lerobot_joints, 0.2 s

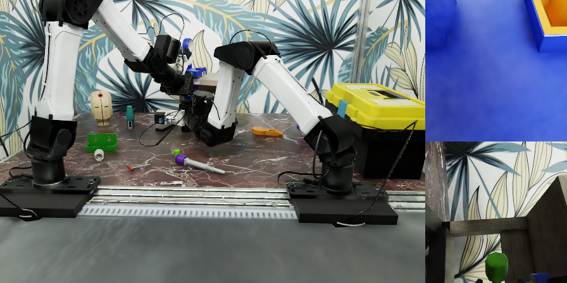R joints 46 143 68 83 22 -93, 450 67 92, 91 39 11, -10 -5 99, 24. L joints -31 105 62 16 -9 -4, 459 53 143, 81 -34 -48, -39 -92 -1, 26. Camera -658 -73 354, 95 4 -32, 4 -100 0
{"right_j1.pos": 45.6, "right_j2.pos": 143.4, "right_j3.pos": 68.4, "right_j4.pos": 82.5, "right_j5.pos": 22.0, "right_j6.pos": -92.8, "right_grip.pos": 25, "left_j1.pos": -31.2, "left_j2.pos": 105.4, "left_j3.pos": 61.9, "left_j4.pos": 15.9, "left_j5.pos": -8.7, "left_j6.pos": -3.6, "left_grip.pos": 27}

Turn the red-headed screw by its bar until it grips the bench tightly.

{"right_j1.pos": 45.2, "right_j2.pos": 143.4, "right_j3.pos": 69.4, "right_j4.pos": 80.5, "right_j5.pos": 22.0, "right_j6.pos": -92.8, "right_grip.pos": 25, "left_j1.pos": -31.2, "left_j2.pos": 105.4, "left_j3.pos": 61.9, "left_j4.pos": 15.9, "left_j5.pos": -8.7, "left_j6.pos": -3.6, "left_grip.pos": 0}
